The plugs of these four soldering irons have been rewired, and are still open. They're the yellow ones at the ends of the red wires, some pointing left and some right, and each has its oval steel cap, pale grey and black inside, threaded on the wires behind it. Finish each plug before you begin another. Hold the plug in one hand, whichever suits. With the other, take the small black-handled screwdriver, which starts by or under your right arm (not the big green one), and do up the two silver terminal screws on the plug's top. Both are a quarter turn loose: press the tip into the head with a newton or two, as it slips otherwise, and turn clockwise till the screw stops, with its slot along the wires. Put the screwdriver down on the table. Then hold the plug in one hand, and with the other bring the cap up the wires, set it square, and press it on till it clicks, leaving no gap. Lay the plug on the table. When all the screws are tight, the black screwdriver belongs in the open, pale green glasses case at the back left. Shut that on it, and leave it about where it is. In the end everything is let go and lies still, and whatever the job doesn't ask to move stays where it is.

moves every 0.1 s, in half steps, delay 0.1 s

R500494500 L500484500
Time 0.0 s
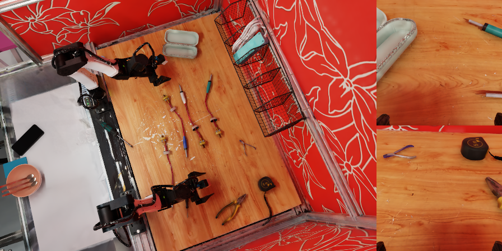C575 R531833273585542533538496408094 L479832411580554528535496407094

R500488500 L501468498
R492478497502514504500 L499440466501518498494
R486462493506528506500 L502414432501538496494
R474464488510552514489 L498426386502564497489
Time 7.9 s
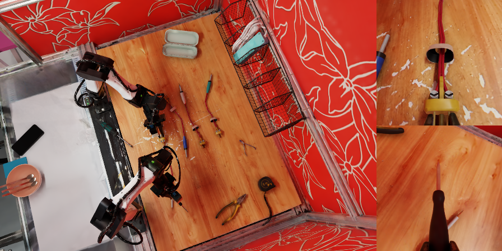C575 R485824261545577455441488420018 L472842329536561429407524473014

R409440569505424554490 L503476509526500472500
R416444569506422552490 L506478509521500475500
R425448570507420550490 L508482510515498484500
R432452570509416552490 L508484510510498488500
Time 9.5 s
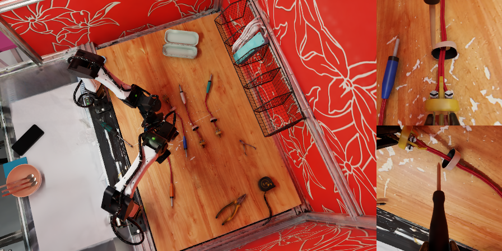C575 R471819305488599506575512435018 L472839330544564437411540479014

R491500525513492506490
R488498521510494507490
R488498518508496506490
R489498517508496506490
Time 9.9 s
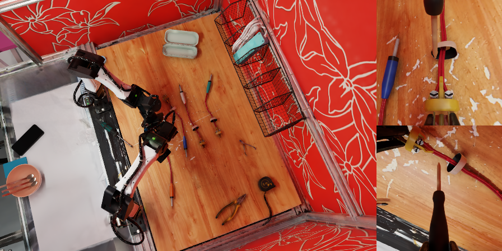C575 R471819306487599507576514437018 L472839330544564437411540479014

R490498515507498504490
R493498510505498503490
R496500507
hold
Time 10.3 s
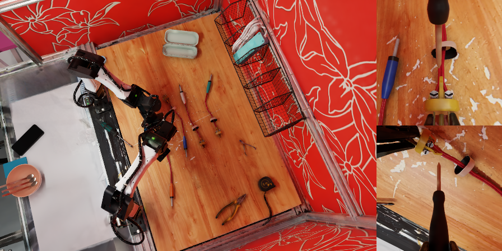C575 R470819307486598510576517438018 L472839330544564437411540479014

hold
hold
hold
hold
R506502513502500501490 L500500500500500500490
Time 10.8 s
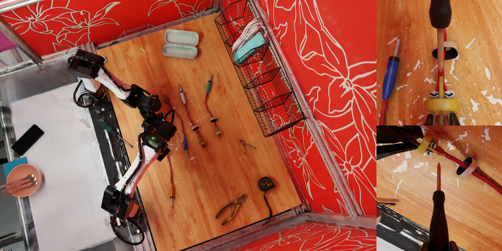C575 R470819308485598510576518438018 L472839330544563436411540479014

R508502527506498502490
R510506528507498500490 L501500498500500500504
R512502529508498498490
R511494524509500497490
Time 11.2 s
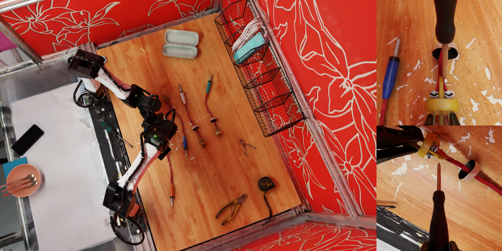C575 R470822310484598510577519439018 L472839330544563436411540479014

R508494517507500497490 L502500501500500500490
R509492515507500497490
R507492512 L500500500500500500504
R506490509
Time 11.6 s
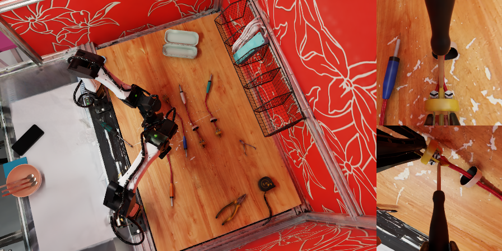C575 R471822311484598511577520439018 L472839330544563436411540479014

R506490509
R506490509 L500500500500500500490
R504492508
R502496504 L500500500500500500504
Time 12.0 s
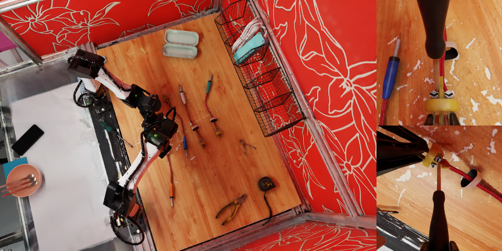C575 R471821312485598513577520439018 L472839330544563436411540479014

hold
hold
L500500500500500500490
R503504502497502501490
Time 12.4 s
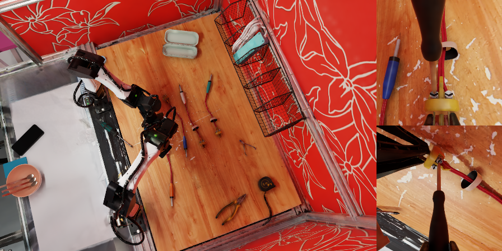C575 R471821312485598513577520439018 L472839330544563436411540479014

R504508505 L500500500500500500504
R502508504
R502506501
L501500498500500500490
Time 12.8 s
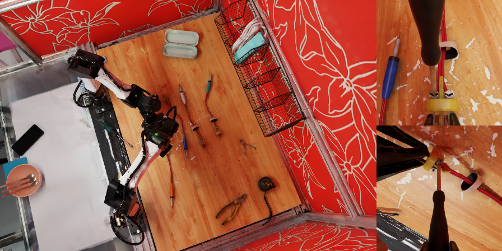C575 R472822313484598512577520439018 L472839330544564437411540479014

L503500499
R502506504 L503498499500500500504
R503510507 L502498501
R503510507501510506490
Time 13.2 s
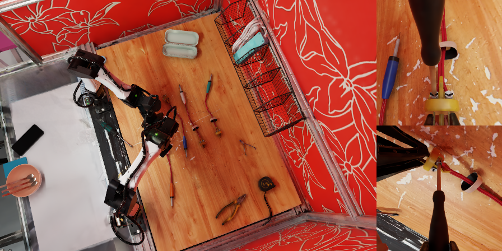C575 R472822313484598512577520439018 L472839330544564437411540479014

R503508507505518511490 L501498498500500500490
R504506505508534520490 L502496497
R501506506513546530490 L504496498498500499504
R498508506517554535490 L506496499
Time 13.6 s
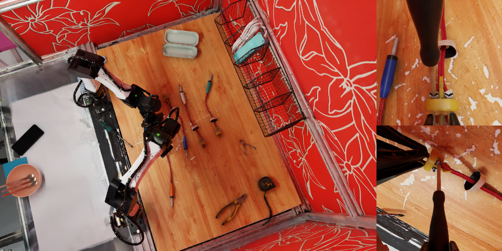C575 R472822313479597515570526434018 L472840330544564437411540479014

R497506505517558535490 L504494498
R495502504517560535490 L504492493497502498490
R497500505517562535490 L504490493
R497500505516562537490 L504490493498502496504
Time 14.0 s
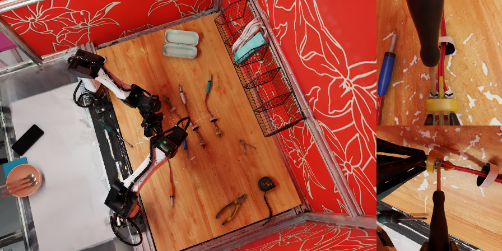C575 R471823313468590530543542420018 L472840330543565438410539479014

R497500505518562538490 L506490494
R498498506518560538490 L506490494
R497498508518560538490 L506492494498500496490
R497498508518560538490 L506492494
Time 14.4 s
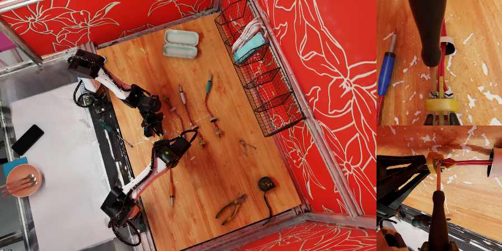C575 R470824313464579549505554416018 L472840330543565438410539479014

R497498508518560538490 L505492496497500498504
R499496509519560541490 L505492496
R501496510519560541490 L505492496
R501496510519560541490 L505492496497500498490
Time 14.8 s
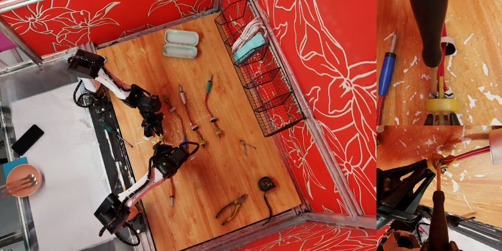C575 R469823314469568566470559425018 L472840330543565438410539479014

R501496510519560541490 L505492496
R503496509520560542490 L505492496497502498504
R503496509520560542490 L505492496
R503494509518552538490 L503492495
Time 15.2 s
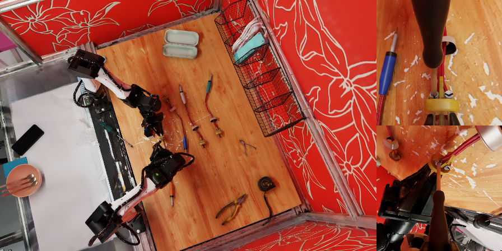C575 R469823314478559578444558440018 L472840331544565438411539478014

R503494509514544533490 L502494494497502498490
R501488503511534527490 L502494494
R495482497510526521490 L500496493498502499504
R491474489508516513490 L497498493
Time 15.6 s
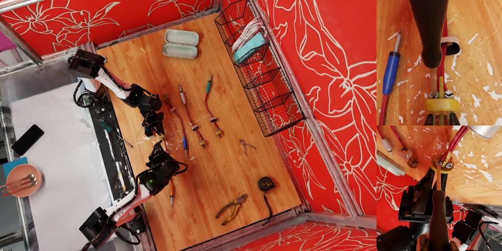C575 R470822315488551585425551458018 L473839331544564438411540478014

R486472486506508509490 L495504497
R480470482504502508490 L493510500502500504490
R476468482504498505490 L489516505506498506490
R478472486504496505490 L491520511507496507504
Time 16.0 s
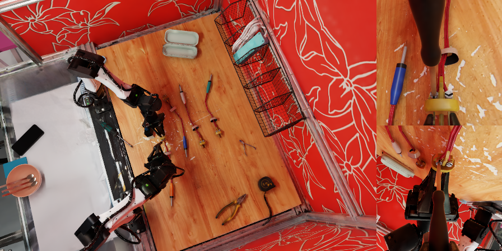C575 R469819312493550586421550464018 L473836328544560433412542479014

R481476492504496505490 L493522517509494508500
R487480494499484494490 L493526522509492508500
R491480492497474483490 L491528521511492509490
R491476492490452467490 L491528521509494508490
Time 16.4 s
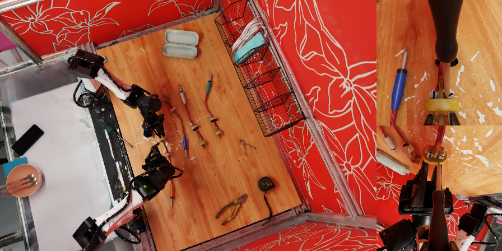C575 R467816311488551585422548460018 L474836327544559433412543480014

R486484486485436457490 L491526518508494510504
R475494483481422449490 L490520512504496508500
R466504475479416445490 L490516508504498505500
R464516474476414446490 L491512506502500504490
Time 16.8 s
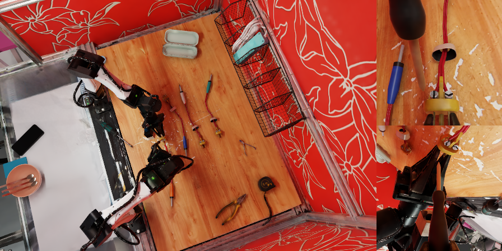C575 R468812312476560576447558438018 L473838328544562436411541479014

R466524475473414444490 L495506504
R475530479471414442490 L499502502500500500504
R485530478472416441490
R494528480472416441490
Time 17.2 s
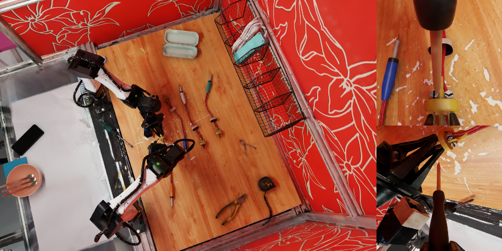C575 R465814312465577553500556417018 L472839329543564436411540479014

R499528480470418440490 L503498499498500499490
R503526481470418440490 L503498499
R506526480470418440490 L503496499498500499504
R512526479470426444490 L501498498
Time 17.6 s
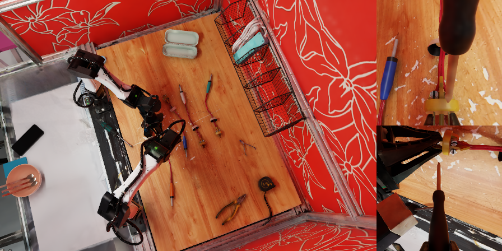C575 R465817312470590532543543421018 L472839329543564437411540479014

R515524481472432448490 L501496498
R517522482478454464490 L501498498498500499490
R517518485487474477490
R517512485490488486490 L501498498500500500504
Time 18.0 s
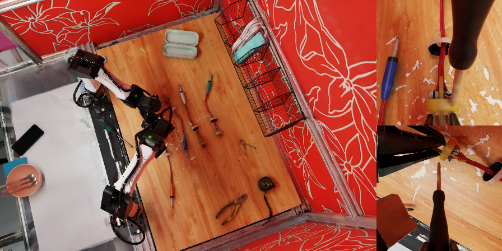C575 R466820313483597516574523437018 L472839329544564436411540479014

R512508489494494491490
R507506490494496494490
R504504491493498496490 L501498498500500500490
R504504491495498497490
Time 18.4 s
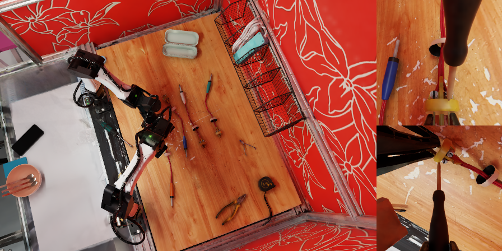C575 R467821312485598514576521438018 L472839329544564436411540479014

R504504491495498497490 L501500498500500500504
R503502492 L501500498
R500500493 L501498498
R499500494 L501498498500502500490
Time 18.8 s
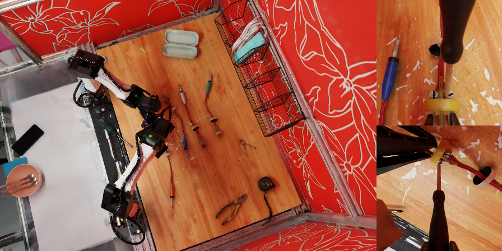C575 R468821312486598513576519438018 L472839329544564436411540479014

R498500496
L501498498500502500504
hold
hold
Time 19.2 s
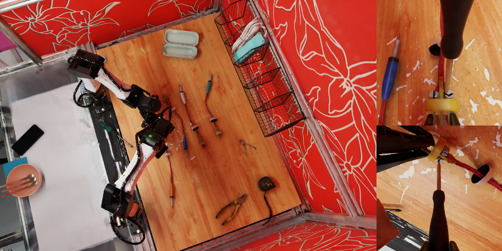C575 R468821311486598512577518438018 L472839329544564436411540479014

R500504500 L501498498500500500490
R501510498
R501510498 L498500499500500500504
R500512500
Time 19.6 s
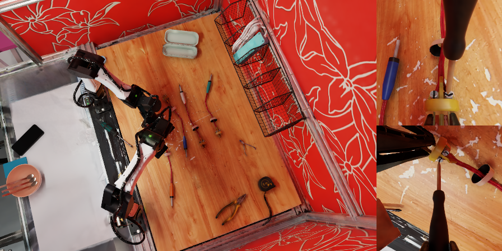C575 R468821311486598512577518439018 L472839329544564436411540479014

R501510498
R500510500 L498500499500500500490
R500510500
R500510500 L500500500500500500504
